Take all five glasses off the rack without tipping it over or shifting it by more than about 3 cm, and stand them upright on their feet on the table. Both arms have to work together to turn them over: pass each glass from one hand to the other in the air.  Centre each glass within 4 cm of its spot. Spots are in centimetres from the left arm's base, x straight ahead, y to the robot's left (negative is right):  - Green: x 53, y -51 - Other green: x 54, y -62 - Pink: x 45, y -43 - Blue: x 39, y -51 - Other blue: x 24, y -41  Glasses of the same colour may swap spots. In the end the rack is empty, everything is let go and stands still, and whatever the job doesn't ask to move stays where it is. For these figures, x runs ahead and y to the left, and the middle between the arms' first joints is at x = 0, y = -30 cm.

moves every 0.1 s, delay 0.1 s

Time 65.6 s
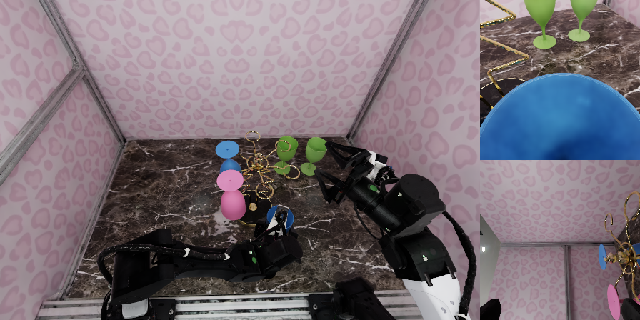C551 R549608340446500584500600499093 L532680334532543584593500464077

L500508505501499503490
L499509504501499504490
L498507503501499504490
L497504502501499503490
L497502501501499503490
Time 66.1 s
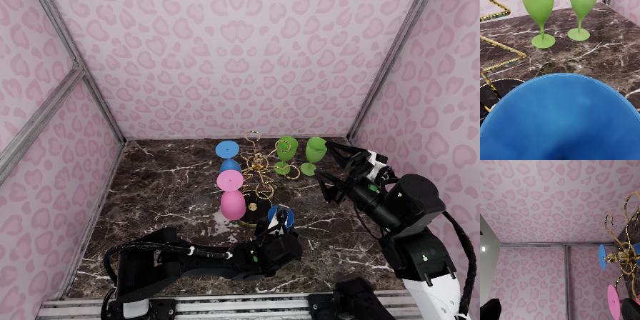C551 R549608340446500584500600499093 L533682335532543584593500464077

L497502501501499503490
L496503501501499504490
L496503501501499504490
L496503501501499503490
L496503501501499503490
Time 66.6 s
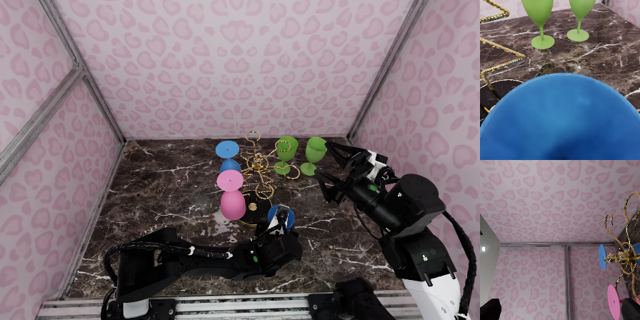C551 R549608340446500584500600499093 L534682335533542584593501464077

L496502501
L496502501
L497501501
L498501501
hold
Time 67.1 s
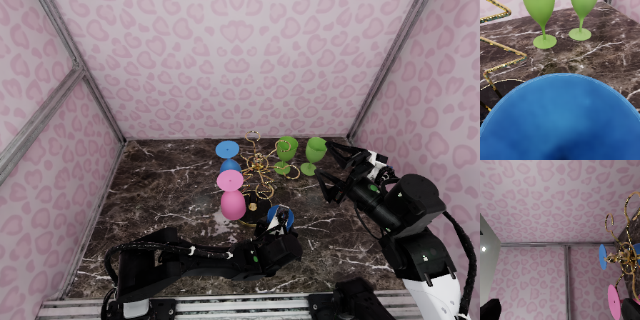C551 R549608340446500584500600499093 L533683336531542585593503464077

hold
hold
hold
L500500500499500500517
L500500500499500500517
L500500499500500500513
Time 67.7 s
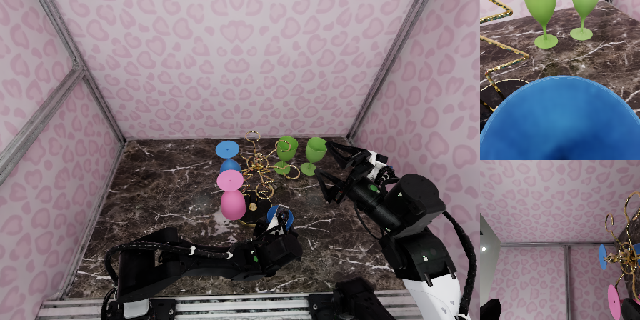C551 R549608340446500584500600500093 L533683336531543585593503465086

hold
hold
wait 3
L496494489
L492489478
L487482467
